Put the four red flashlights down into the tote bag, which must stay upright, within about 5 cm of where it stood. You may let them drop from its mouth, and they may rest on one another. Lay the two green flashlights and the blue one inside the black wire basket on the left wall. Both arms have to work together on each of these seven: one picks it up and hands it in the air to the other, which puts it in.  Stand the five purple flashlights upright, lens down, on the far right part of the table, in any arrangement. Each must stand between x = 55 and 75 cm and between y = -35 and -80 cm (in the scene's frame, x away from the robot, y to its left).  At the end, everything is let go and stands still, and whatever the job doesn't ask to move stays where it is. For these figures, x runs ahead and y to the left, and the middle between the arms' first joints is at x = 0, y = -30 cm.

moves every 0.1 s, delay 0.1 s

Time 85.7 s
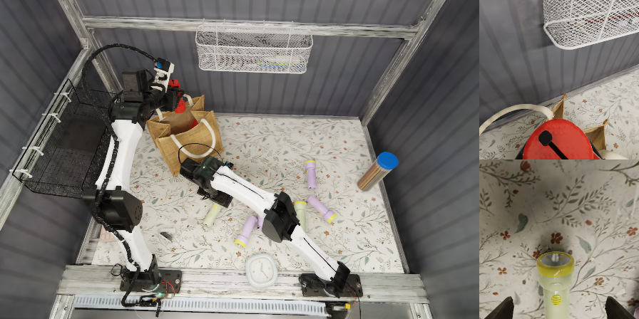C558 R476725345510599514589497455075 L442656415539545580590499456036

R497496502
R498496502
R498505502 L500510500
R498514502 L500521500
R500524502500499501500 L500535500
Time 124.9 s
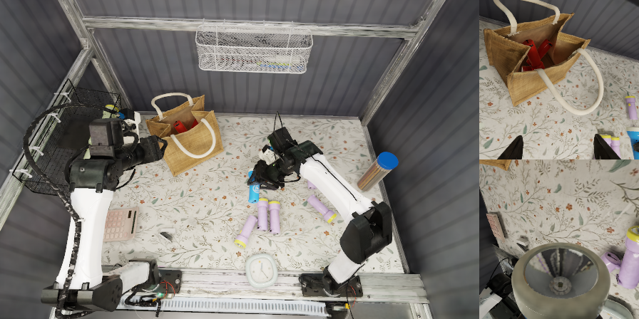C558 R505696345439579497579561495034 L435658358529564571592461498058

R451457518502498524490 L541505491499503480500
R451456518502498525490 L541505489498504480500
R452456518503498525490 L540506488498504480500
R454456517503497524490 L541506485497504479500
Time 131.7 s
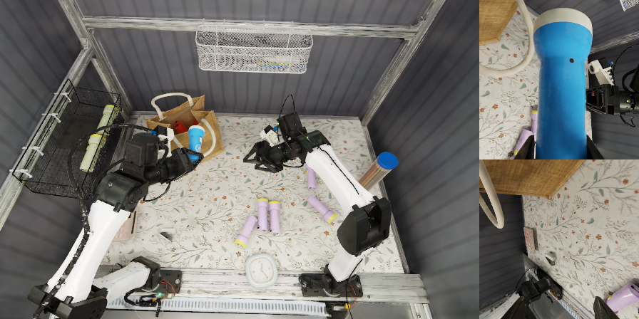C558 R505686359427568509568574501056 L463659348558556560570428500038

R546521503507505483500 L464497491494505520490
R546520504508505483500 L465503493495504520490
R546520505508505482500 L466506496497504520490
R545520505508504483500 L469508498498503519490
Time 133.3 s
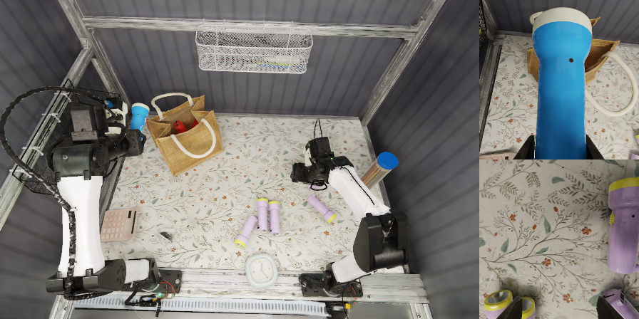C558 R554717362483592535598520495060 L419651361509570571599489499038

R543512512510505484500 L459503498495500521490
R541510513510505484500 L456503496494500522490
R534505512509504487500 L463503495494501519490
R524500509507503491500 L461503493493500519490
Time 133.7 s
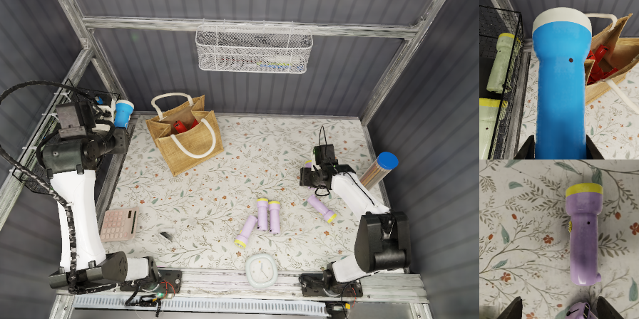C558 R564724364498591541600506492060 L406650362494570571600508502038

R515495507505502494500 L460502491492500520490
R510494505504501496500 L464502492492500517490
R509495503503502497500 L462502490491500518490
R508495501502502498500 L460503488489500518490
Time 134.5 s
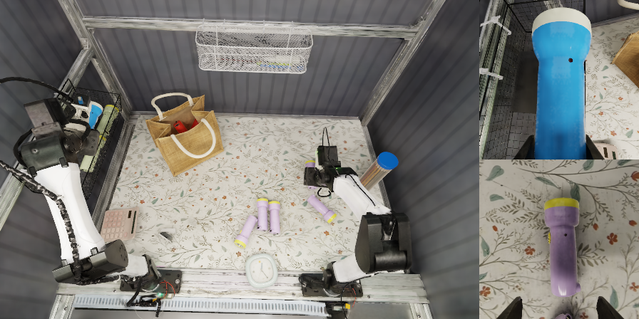C558 R569724366504589546600500491060 L382648359467569565591541503038

L475503488490500511490
L480504490490500509490
L484505491491500507490
L486504491492500506490
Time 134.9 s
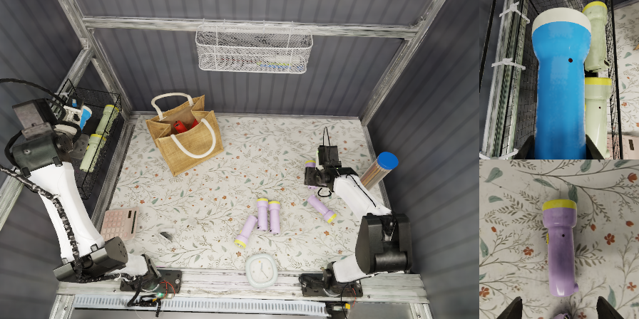C558 R569723366505589546600500490060 L374647357458568560585552501038

L488505491493500504490
L489504492494500504490
L490504493494500503490
L491504494494499503490
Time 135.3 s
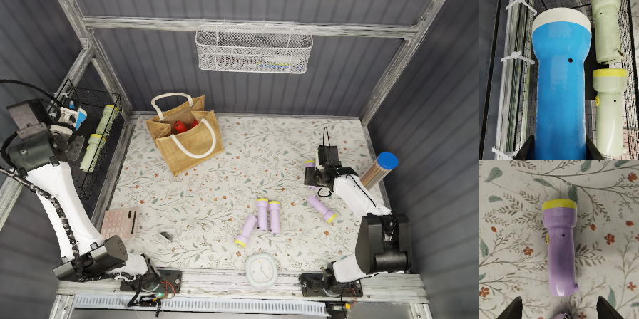C558 R569723366505589546600500490060 L371647355455568558583556499038

L492504495495499502490
L495505495495499501490
L496505495496500500490
L498505496496500500490
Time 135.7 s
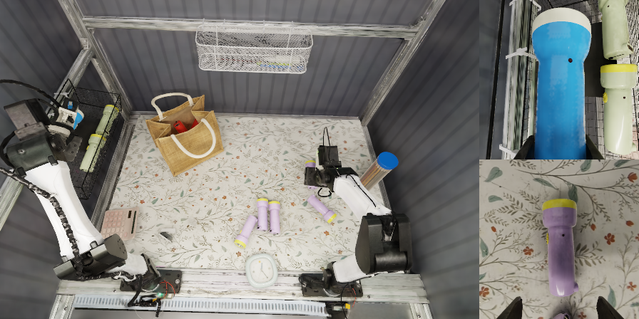C558 R570723366505589546600500490060 L369647355453568557581558498038

L499506496497500500490
L500505497497500499490
L500506497497500499490
L500506497497500499490
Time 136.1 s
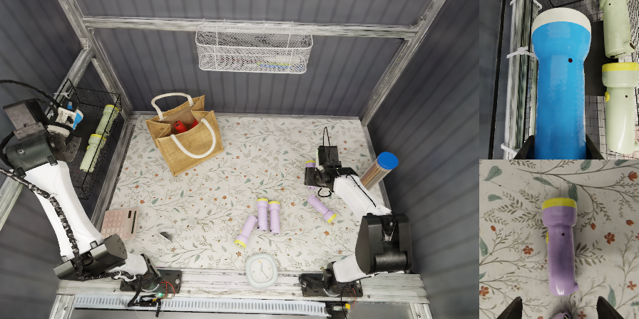C558 R570723365505589546600500490060 L368647354452568556581559498038

L500505498
L499505498
L499504499
L499502499
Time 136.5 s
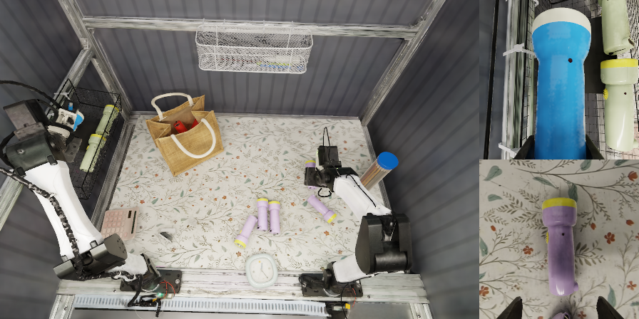C558 R570723365505589546600500490060 L368648354453569555581558497038

hold
hold
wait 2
R500509502 L497508501
R501518504500499500500 L494517501
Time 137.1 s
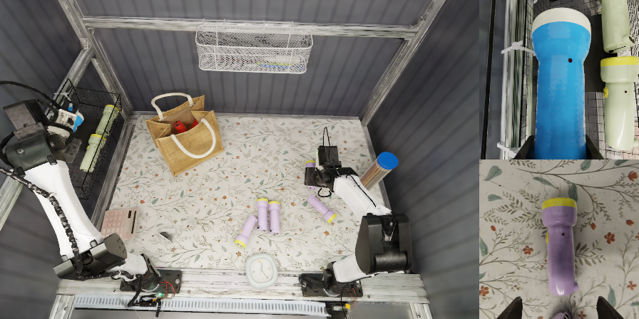C558 R570723365505589546600500490060 L368648353453569554581558496038

R501531508500498500500 L489529501
R501540513501497500500 L487529500503500502490
R501541515501497500500 L488520502506501503490
R499534516503497500500 L489512505508502504490
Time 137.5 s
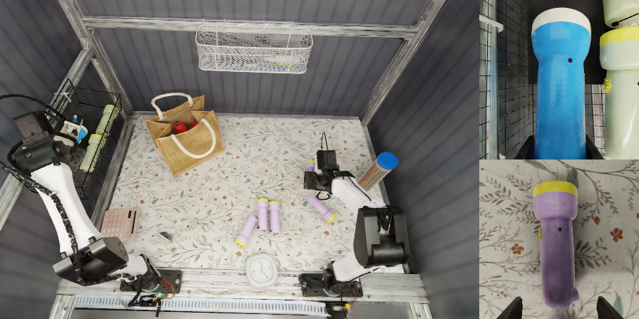C558 R571735365505591542600498491060 L364664351454575547583555494038

R498521517505497501500 L492503508509503505490
R498515516505498501500 L494500508509503504490
R498509513504499501484 L498498505506502503490
R498506510503499501484 L499497503504502502490
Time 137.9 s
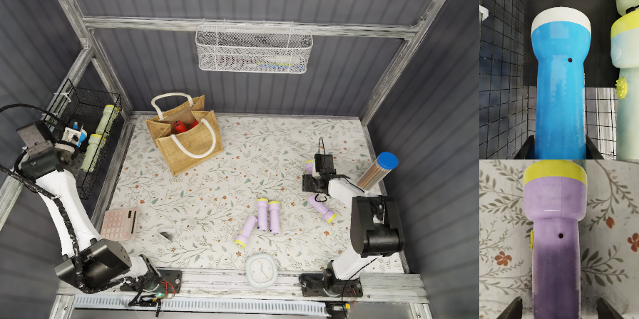C558 R571740367505590544600498493057 L361667353453571551582557496038

R498505507502499501491 L501497502503501501490
R498505505 L502497501
R498506503 L502497501
R498506503 L503497500
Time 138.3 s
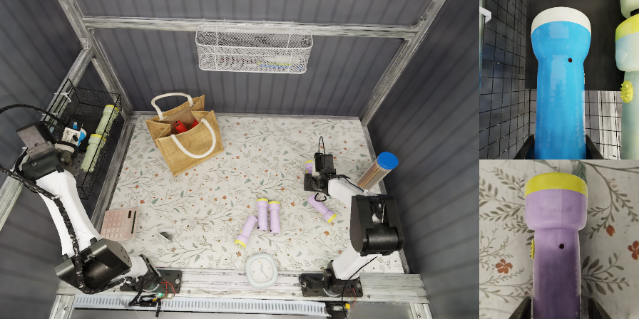C558 R571740369504589546600499493045 L361667354452570552582558497038

R499506502499499500460 L503497500502501501516
R499503501500500500460 L503496500502501500516
R499502501500500500463 L502496500501501500515
R499502501500500500463 L501498501
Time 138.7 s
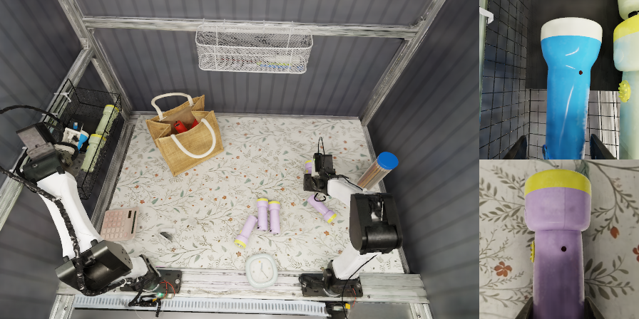C558 R571741369504589546600499494037 L361666353452569554581558497052

R500502500499500500463
hold
R500493497 L504488500
R500484495 L508477500
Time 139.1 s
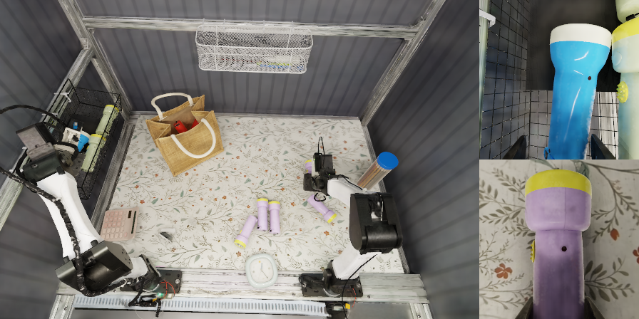C558 R571741370504588547600499493037 L361666353452569554581558497053

R500465492 L514463500
R499446489 L519460499
R500430490501499499490 L530470494495499497500
R501422495504498498490 L536480487493497496500
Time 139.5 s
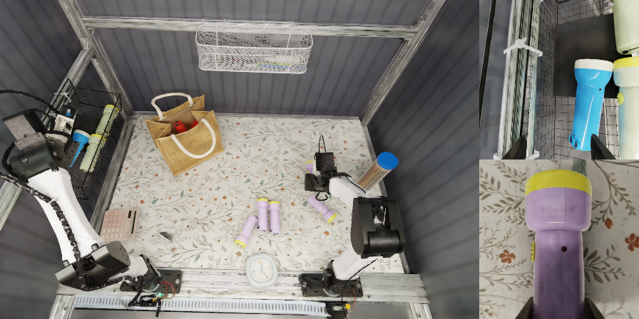C558 R571735367504590543600499494037 L365649355451563560579561499053

R503437499503496494490 L541497480492496495500
R506457500500494491490 L540504476492495495500
R508471502498492489490 L539508474492495496500
R511477509498490485490 L539505472494494497500
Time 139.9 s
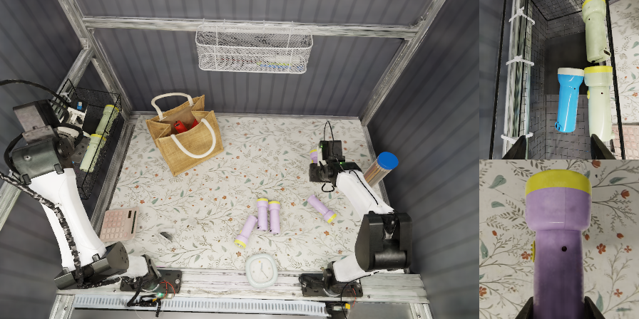C558 R572719368505589546600496497037 L379643352454566560580560496053

R514479517499487481490 L538502471496494499500
R512483515500489484490 L525502476497493499500
R514483517499488482490 L510503482497493500500
R515482521499487480490 L498506488496492500500
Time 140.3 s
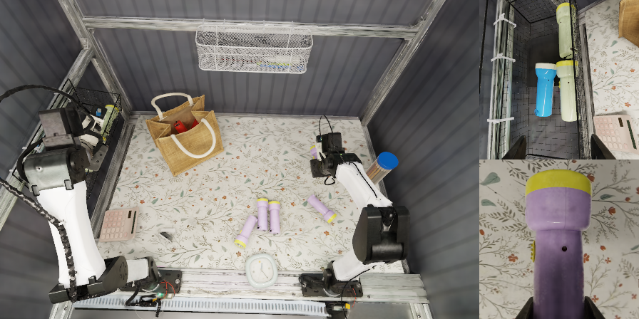C558 R575716372512589543598482509037 L392642345456567559581558494053

R517480527499484477490 L495506493496494500500
R518480528499483475490 L496505495497495500500
R519480525497483475490 L497504497497496501500
R519480525496483474490 L497504498497497501500
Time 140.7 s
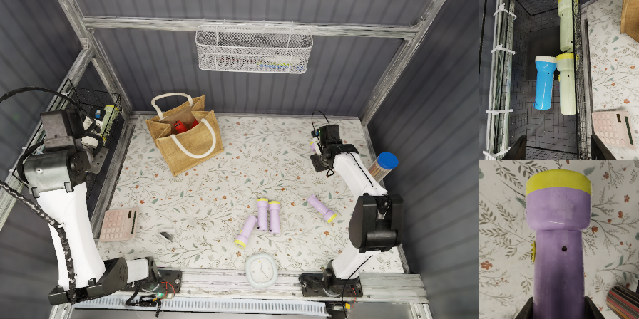C558 R579715380522588542590465524037 L391642344454568557581558497053

R519480525495484474490 L498503498497498501500
R519481523494484474490 L499503500
R519481522493484474490 L500502501
R519481521492484475490
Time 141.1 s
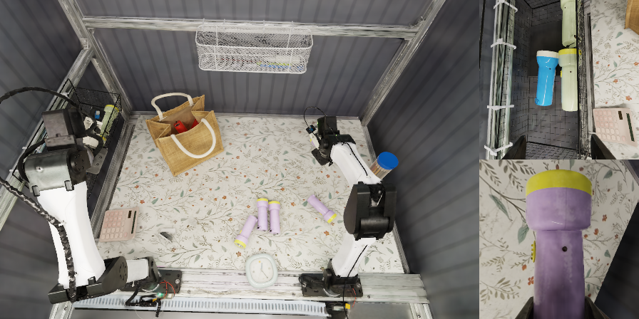C558 R584714388534584541575449542037 L390643343452569554581559497053

R518482521492484475490
R518482520491485475490
R518483518490485474490
R518482518489486474490
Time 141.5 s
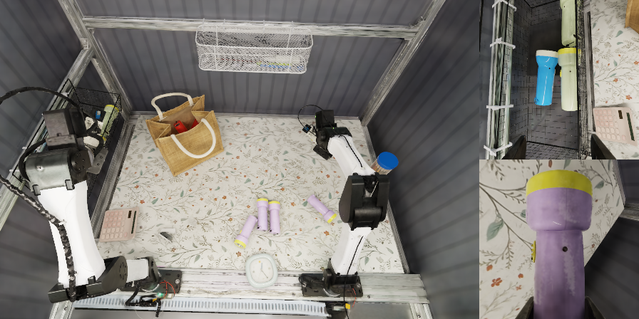C558 R589713396545580539555440558037 L390643343452569554581559497053

R518482517488486475490
R518482517488487475490
R518483515487487475490
R517484513486488475490
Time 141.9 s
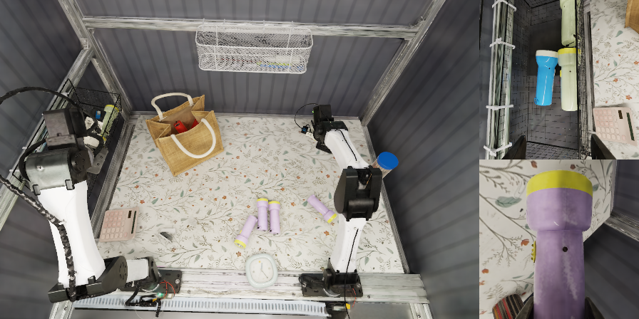C558 R593713402556574537533439573037 L390643343452569554581559497053

R517484513485488475490
R517483512484489475490
R517484511483489475490
R517484509482490475490
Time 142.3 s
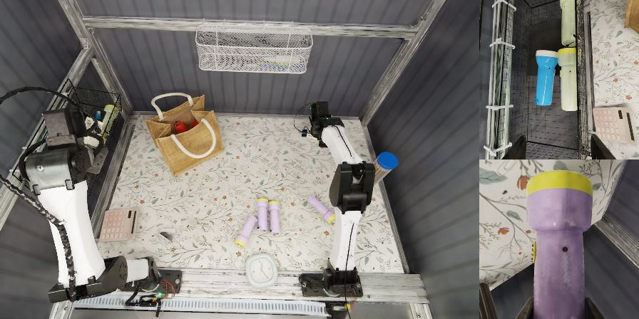C558 R598713408566567534508449585037 L390643343452569554581559497053

R516485508482490475490
R516485507481491475490
R516485505480492476490
R515484504481493477490
